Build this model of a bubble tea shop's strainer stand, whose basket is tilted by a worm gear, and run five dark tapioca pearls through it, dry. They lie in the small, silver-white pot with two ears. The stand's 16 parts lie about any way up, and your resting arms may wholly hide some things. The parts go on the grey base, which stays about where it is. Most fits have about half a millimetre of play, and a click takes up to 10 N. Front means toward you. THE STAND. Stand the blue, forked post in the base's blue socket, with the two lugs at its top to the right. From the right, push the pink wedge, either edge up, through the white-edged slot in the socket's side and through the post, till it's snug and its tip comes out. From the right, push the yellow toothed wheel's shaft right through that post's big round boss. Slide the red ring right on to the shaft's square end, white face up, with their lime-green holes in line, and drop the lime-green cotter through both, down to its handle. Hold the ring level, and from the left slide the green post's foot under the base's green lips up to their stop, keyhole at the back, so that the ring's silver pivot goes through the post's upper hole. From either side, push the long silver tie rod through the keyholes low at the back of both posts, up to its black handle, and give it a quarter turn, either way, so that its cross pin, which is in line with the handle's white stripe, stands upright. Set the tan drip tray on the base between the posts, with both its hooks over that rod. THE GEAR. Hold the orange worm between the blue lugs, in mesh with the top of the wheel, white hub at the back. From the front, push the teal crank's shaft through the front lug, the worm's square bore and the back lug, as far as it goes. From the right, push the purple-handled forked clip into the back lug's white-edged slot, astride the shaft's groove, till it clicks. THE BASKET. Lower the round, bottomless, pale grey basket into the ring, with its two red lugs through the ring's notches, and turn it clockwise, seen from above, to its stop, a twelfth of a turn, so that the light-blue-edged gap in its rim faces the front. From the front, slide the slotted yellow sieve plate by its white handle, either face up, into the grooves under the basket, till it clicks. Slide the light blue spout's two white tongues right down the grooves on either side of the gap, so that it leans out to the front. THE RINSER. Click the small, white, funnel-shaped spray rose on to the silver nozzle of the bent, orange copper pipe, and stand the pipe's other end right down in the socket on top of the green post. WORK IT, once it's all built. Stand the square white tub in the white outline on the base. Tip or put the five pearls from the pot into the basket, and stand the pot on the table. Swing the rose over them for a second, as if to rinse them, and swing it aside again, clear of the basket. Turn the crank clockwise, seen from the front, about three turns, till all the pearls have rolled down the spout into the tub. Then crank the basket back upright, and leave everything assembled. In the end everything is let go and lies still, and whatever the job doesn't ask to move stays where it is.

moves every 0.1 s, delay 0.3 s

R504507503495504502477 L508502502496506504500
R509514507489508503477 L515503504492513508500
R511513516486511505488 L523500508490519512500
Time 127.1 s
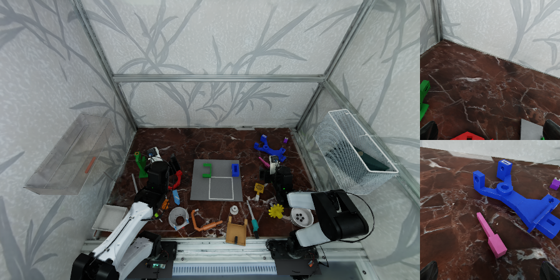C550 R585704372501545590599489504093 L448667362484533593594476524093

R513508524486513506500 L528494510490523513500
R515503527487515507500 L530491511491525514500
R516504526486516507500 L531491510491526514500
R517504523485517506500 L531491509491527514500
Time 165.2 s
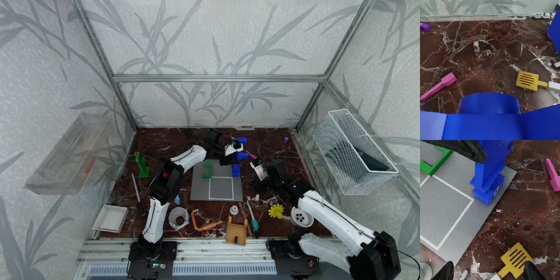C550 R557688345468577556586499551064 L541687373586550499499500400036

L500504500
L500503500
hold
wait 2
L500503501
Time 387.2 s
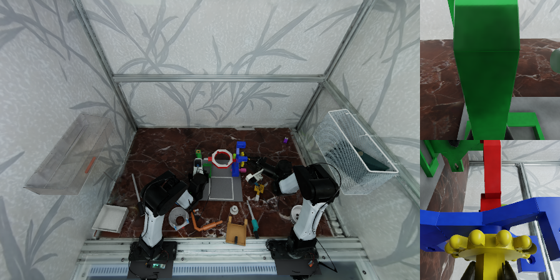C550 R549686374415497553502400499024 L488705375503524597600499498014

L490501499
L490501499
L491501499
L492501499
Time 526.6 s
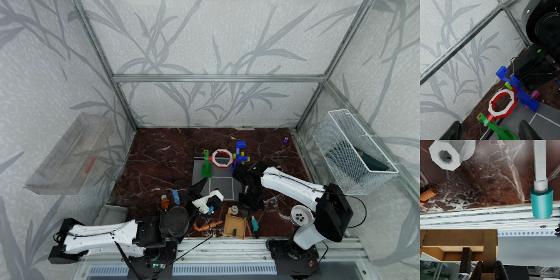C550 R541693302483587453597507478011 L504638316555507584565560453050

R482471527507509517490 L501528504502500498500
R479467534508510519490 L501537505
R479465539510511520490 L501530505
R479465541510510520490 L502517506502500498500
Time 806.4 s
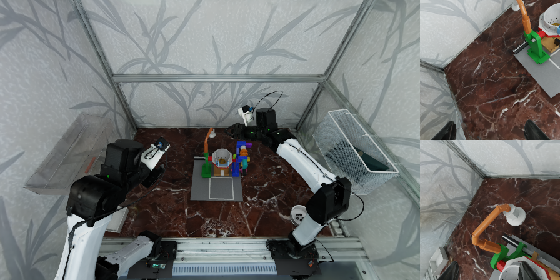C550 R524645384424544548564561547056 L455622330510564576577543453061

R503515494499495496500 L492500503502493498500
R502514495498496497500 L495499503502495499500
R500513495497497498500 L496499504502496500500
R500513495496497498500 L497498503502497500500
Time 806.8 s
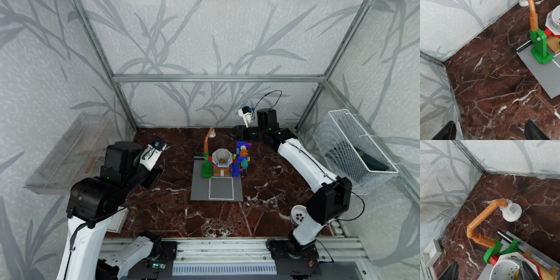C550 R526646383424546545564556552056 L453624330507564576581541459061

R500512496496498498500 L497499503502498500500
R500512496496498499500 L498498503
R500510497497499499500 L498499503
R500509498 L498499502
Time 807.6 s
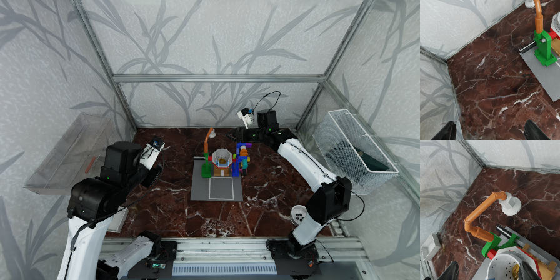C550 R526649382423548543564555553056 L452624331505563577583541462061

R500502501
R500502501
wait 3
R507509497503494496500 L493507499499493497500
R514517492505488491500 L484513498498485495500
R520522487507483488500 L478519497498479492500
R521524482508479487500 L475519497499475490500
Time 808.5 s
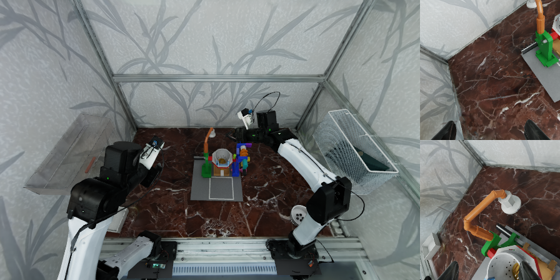C550 R526649382423548542564556553056 L452623331504563578583541463061

R519524478509476489500 L474518497500474489500
R518524475510475490500 L474517496501474489500
R518522472510474492500 L475516495503474489500
R517519471511473494500 L475517494503474489500
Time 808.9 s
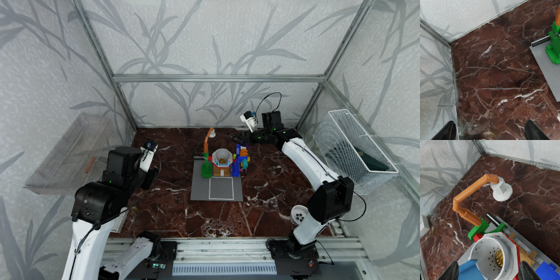C550 R534654380423553536561544566056 L445630329493566575591535478061

R517513469512473497500 L476517495504473490500
R517511468512473499500 L475517496504473490500
R516507467513473502500 L476518495505473490500
R516503466514474505500 L474517494505472491500
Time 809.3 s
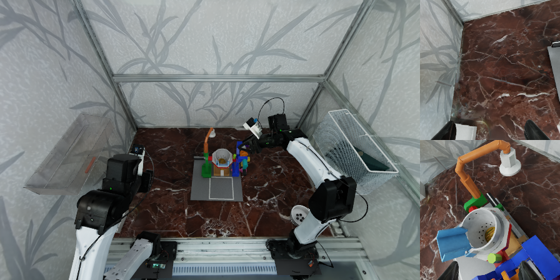C550 R540659375422557526550533580056 L438636327482566573596527500061

R514499467515475508500 L476518494506473491500
R514497467515477509500 L476518495506473492500
R512493471516480511500 L476520496507472492500
R512491473516482513500 L476520496507472493500
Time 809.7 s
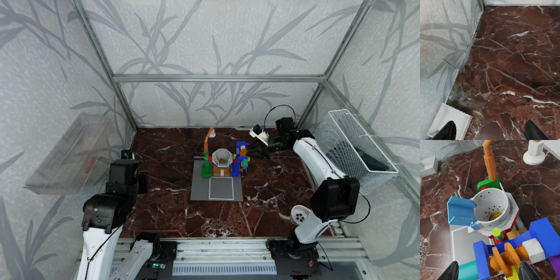C550 R548662368417554514527518595056 L430644325468567567594517529061

R510493479514486513500 L476522497507472493500
R509494484513488513500 L476522497507472494500
R508501491511491513500 L476523498508472495500
R509507497510493514500 L476524499508472496500
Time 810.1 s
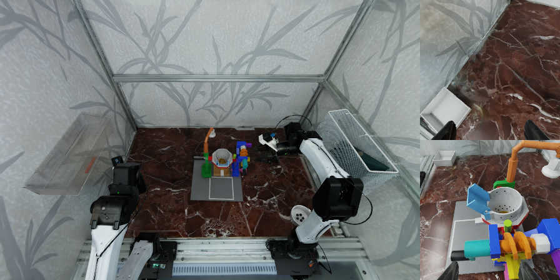C550 R554661363412547509511502599056 L424651324457568560586510550061

R510518506508495512500 L476524500509473496500
R509526513507497511500 L476523502509473497500
R505521511504498509500 L481516503508479498500
R503525510500499507500 L483518505507482499500
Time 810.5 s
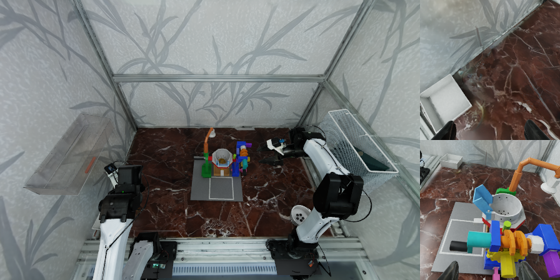C550 R559662362407536508502484599056 L416662323445568549567501574061

R502528511498500506500 L483520505506482500500
R502534512495500505500 L482525505504482500500
R501541512492500504500 L481528505503481500500
R500543510491500503500 L481529504503481500500
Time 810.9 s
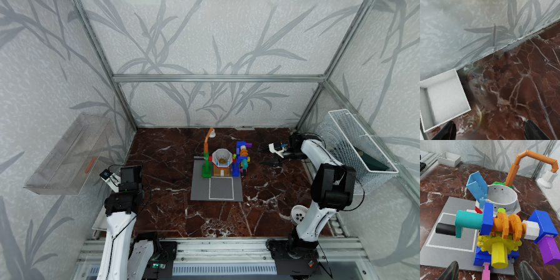C550 R562671366405530508501477597056 L411669324439567541551494586061

R500543509491501503500 L481530502504481501500
R499532505492501503500 L485521501504486501500
R499532503491501503500 L485522497503487502500
R499534502489501503500 L484526495501487502500
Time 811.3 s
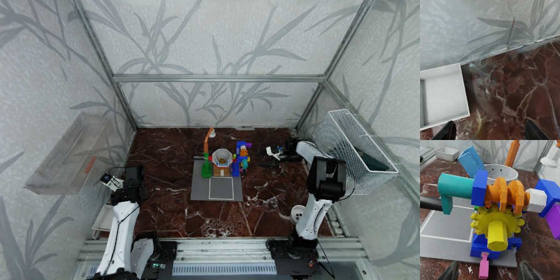C550 R563684370405529507501481598056 L406681325434569529535494593061

R499541501487501504500 L483536491497486501500
R498534499487501504500 L487528491497489501500
R497532498488501504500 L488521495498492501500
R497528498489501504500 L489515497499495501500
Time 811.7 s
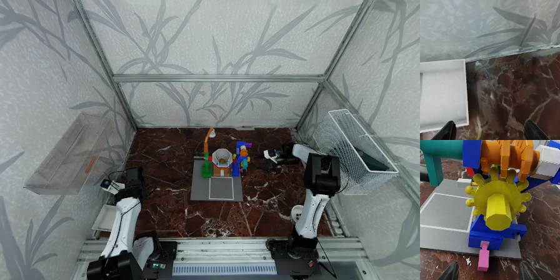C550 R563694372405529506501483599056 L401690325431569522523493597061

R496528498489501504500 L489517497498497501500
R496527497488501504500 L492517496497499500500
R495520497489501504500 L495513498496500500500
R495512497490501504500 L495511497496501500500
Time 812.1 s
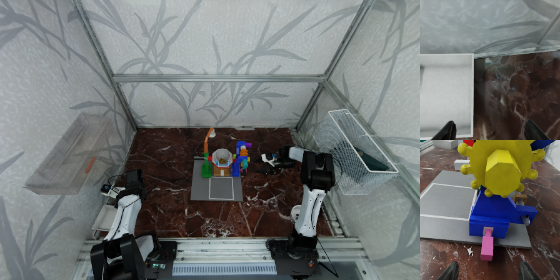C550 R563704373404529504501489599056 L398698323430570515515494599061

R494507497491501503500 L495510496495501500500
R494505497491501503500 L495510493495500499500
R493505496490501503500 L496510494494500499500
R492505495490501504500 L497510493494501499500
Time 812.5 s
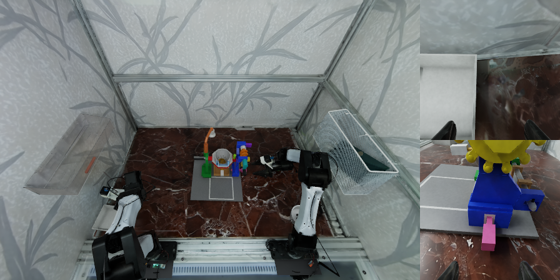C550 R563710373404529504501491600056 L395702323429570513513494599061

R492506494490500504500 L497511493494501499500
R492505494490500504500 L498511492494501499500
R493504494490500504500 L499508495495501498500
R493503495491500503500 L501506496495501498500
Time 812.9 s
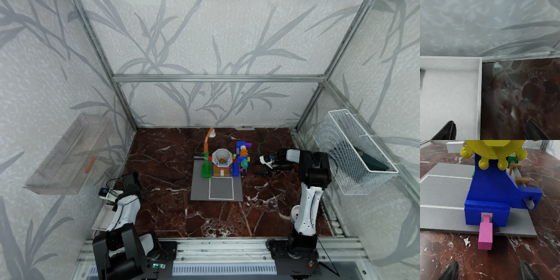C550 R563711374404529505502492600056 L393704322429569511511496599061

R494502495491500503500 L502505497496502498500
R494502495491500503500 L503505497496502498500
R495502495492500503500 L502504497496502499500
R497500497494500502500 L503504497496501499500
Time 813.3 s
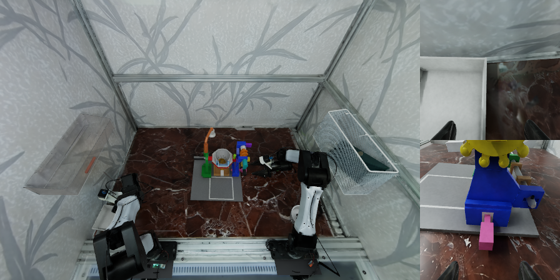C550 R562712374404529504502492600056 L392705321429570509510497599061

R499498498496501502500 L502504497496501499500
R500497500 L502504497497501499500
R500498501 L502503497
L502502498
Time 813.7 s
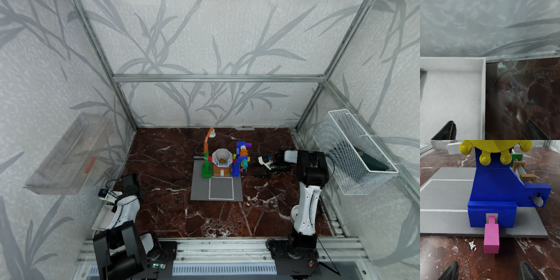C550 R561713372404527502502500600056 L392705321429570509511498599061

L502501498
hold
hold
hold
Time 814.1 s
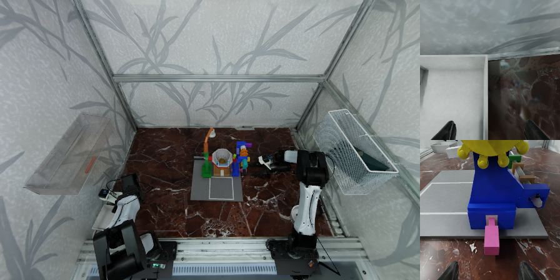C550 R561713372403526502503501600056 L393706320430571508512500599061

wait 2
R495500504503501503500
R490500507504502506500
R485503505503501505500
R484505502502500502500
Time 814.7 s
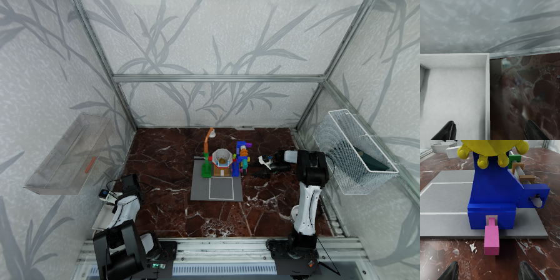C550 R560713372403526503503501600056 L393706320430571508512501599061

R485504503
R488501504
R490497505503501500500
R492495504504501500500
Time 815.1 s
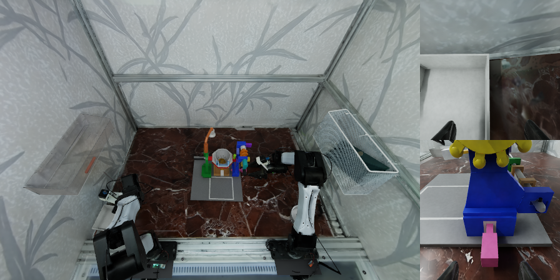C550 R556715373403522503503501600056 L393706320430571508512501599061

R492495502503500499500
R492495501
R492496500
R495496499
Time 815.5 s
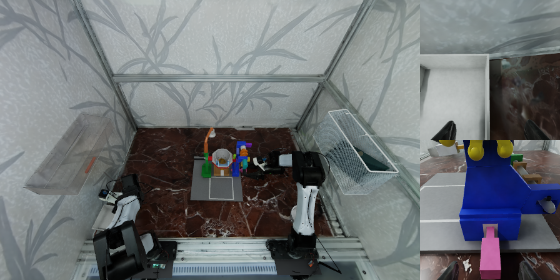C550 R553716372403522503504502600056 L393706320430571508512501599061

R497496500
R499496501
R500496501
R500496501
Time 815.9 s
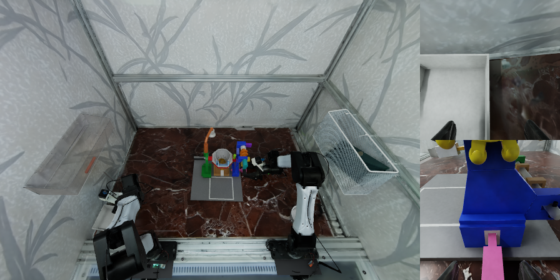C550 R551716372402522503503502600056 L393706320430571508512501599061

R499496500
R500496501
R500497501
R500498502
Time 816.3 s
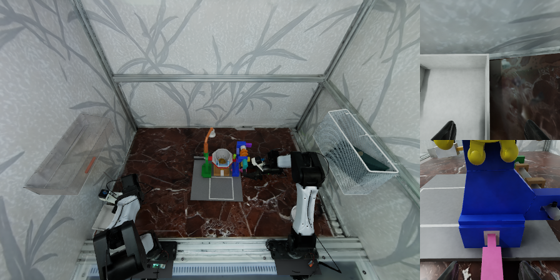C550 R551716372402522503504502600056 L393706320430571508512501599061

hold
hold
hold
hold
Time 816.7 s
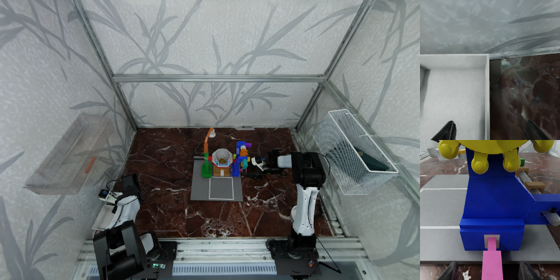C550 R551715372403522503504500600056 L393706320430571508512501599061

R500501500499500500460
R500500500499500500460
R500500500499500500463
R500500500499500500483
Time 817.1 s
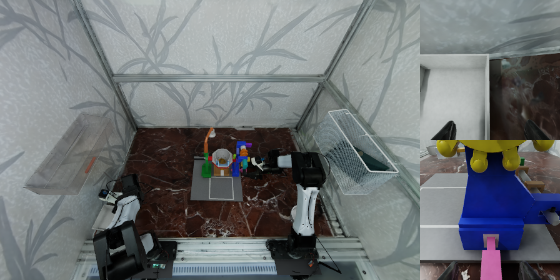C550 R551715372403523504504500600046 L393706320430571508512501599061

R500500499499500501485
R500500499499500501485
R500500499499500500485
hold
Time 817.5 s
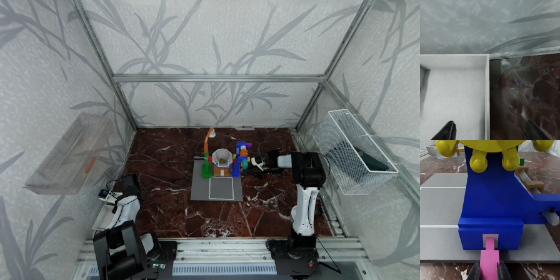C550 R551715373403523504504499600015 L393706320430571508512501599061

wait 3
R497500500499499499490
R494499500499499497490
R493499500499499496490
R494499500500499497490
R495500500
R496500500
R496500500
R496500500
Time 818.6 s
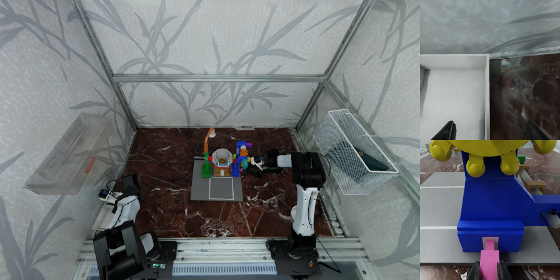C550 R550715373403526503503501600015 L393706320430571508512501599061

R497500500
R497500500
R497500500
R495496497501498502490
R493492494500497505490
R489490493500496506490
R485488492501495507490
R485487493501496507490
R484487493501496508490
R485487494501496507490
R485488495501496507490
R487491495499497505490
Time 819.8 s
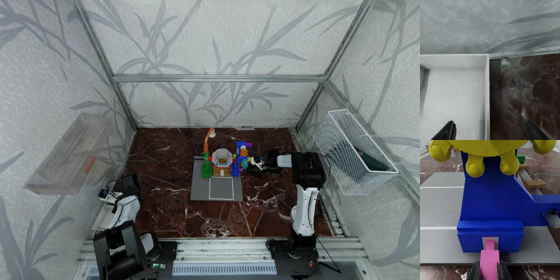C550 R550715373403526503504501600016 L393706320430571508512501599061

R489493496499498504490
R490493496499497504490
R491495497499498503490
R493497498499498503490
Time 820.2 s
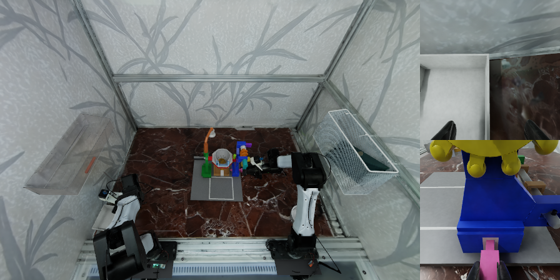C550 R550715373403526504504500600016 L393706320430571508512501599061

R495500499499499502490
R495501500
R495500500
R495500500
R495500500
R495500500
R495500500
R495500500
R495500500
R495500500
R495500500 L498504504502501499482
R495500500 L497508508504502499482
R495500500 L494511509504502499490
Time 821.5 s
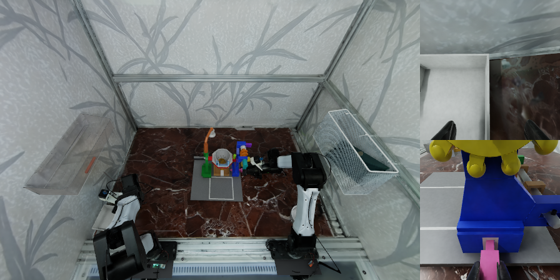C550 R550715373403526504505500600015 L393706320430571508512501599061

R495500500 L490512506
R495500500 L488512504
R495500500 L488511503500501500500
R495500500 L489511503
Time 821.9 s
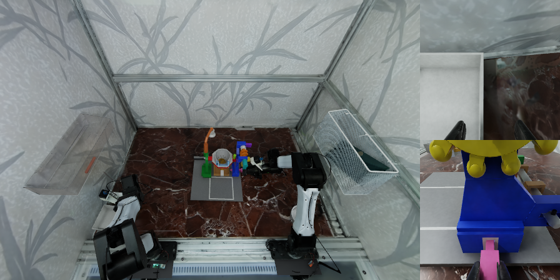C550 R550715373403526504505500600015 L392708321430571511513497599043

R495500500 L490510504
R495500500 L491508504
R495500500 L492507502499501501500
R495500500 L493507499498500501500
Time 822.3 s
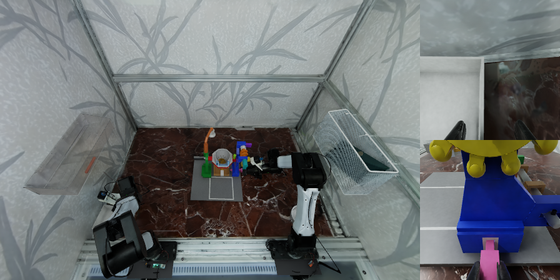C550 R550715373403526504505500600015 L389711321431571511512497599043

R495500500 L494508496
R495500500 L494508495497499500500
R495500500 L496506496
R495500500 L497505499
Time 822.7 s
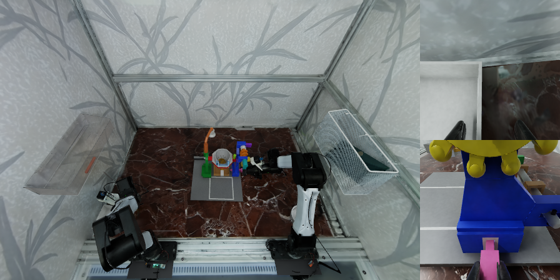C550 R550715373403526504505500600015 L387713322430571511513497599043

R495500500 L498503499
R495500500 L498502499
R495500500 L498502499
R495500500 L498502499
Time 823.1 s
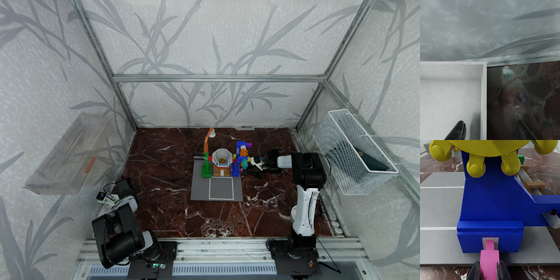C550 R550715373403526504505500600015 L386714321430571510512498599043

R495500500 L498502499
R495500500
R495500500
R495500500
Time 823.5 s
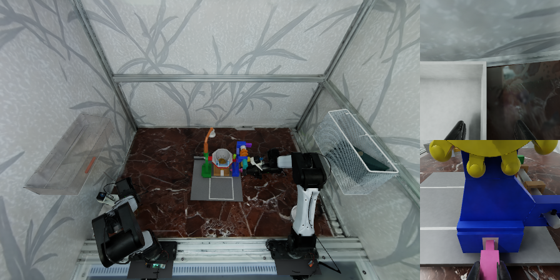C550 R550715373403526504505500600015 L386715321430571509512499599043

R495500500
R495500500 L499499500500500500460
R495500500 L500499500500500500460
R495500500 L500499500500500500478
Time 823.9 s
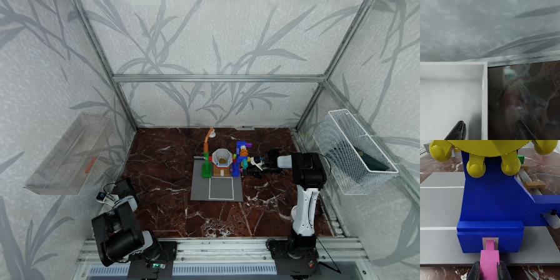C550 R550715373403526504505500600015 L386715321430571509512499599043

R495500500
R495500500 L502501502
R495500500 L502501502
R495500500 L502501502
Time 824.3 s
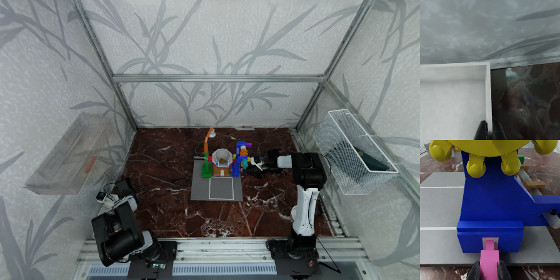C550 R550715373403526504505500600015 L385715320430571508513501599004

R495500500 L502501502
R495500500 L502501502
R495500500 L502501502
R495500500 L502501502
R495500500 L502501502
R495500500 L502501502
R495500500 L502501502
R495500500500499502535 L502501502
R495500500500499502535 L502501502
R496500500500499502526 L502501502
R502502502 L502501502
R502502501 L502501502
R502502501 L502501502
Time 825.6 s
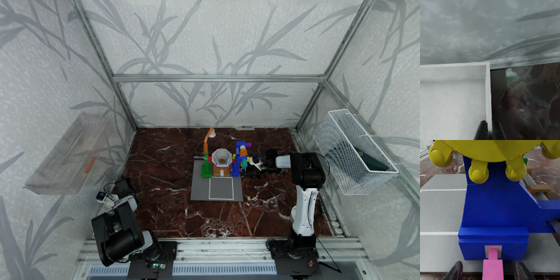C550 R548715372403525503503501600049 L385715320429570508513502599004

R502502501 L502501502
R502502500 L502501502502499498497
R502502500 L502501502502499498497
R502502500 L502501502503499498497
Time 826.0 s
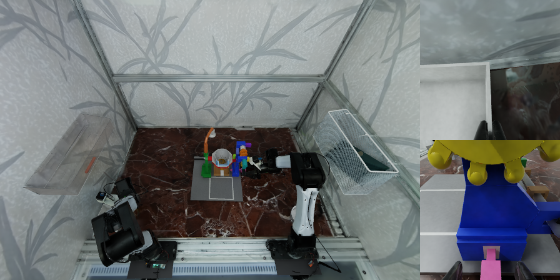C550 R548714372403525503503500600049 L385715320429570508513502599004

R502503500 L502502502503499498497
R510503497499500499500 L504492496499499498497
R518504495498500497500 L505483489494498497497
R521502495498500496500 L507474489497495497497
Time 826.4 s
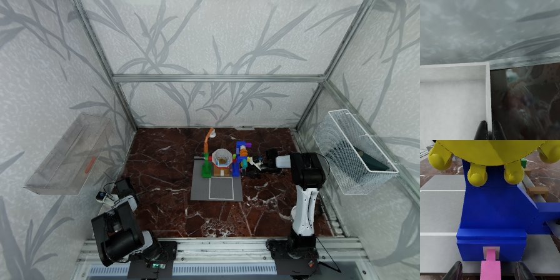C550 R548714372403524503503500600049 L385715320429570508513502599004

R522501496498501496500 L507470491499493498498
R520501495498500496500 L511474492502489499498
R518502494498499496500 L515480492504485499498
R516501495498499495500 L521486492505481500498
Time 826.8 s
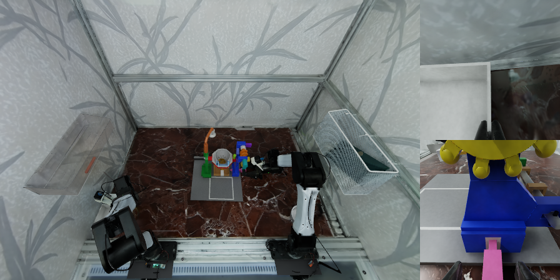C550 R551714372403524503503501600049 L386710319431572505509502600003

R515499495497500495500 L523487491505478501498
R513498493495500494500 L523486491504478503498
R512496493495499493500 L522487489503479504498
R511493491493499492500 L526489492498486501498
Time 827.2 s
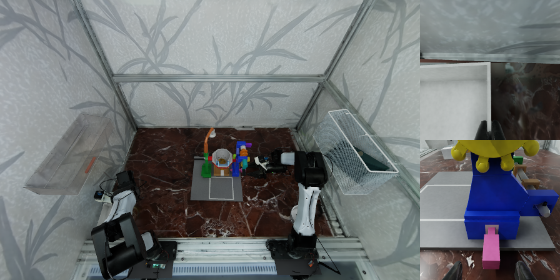C550 R556713372403525503503500600049 L392705320434575503498494600003

R510490489492499491500 L529490495495492497498
R510486485490499489500 L529491501490501493498
R510481484490499488500 L529492504486508490498
R510476483491499487500 L530494506483514487498
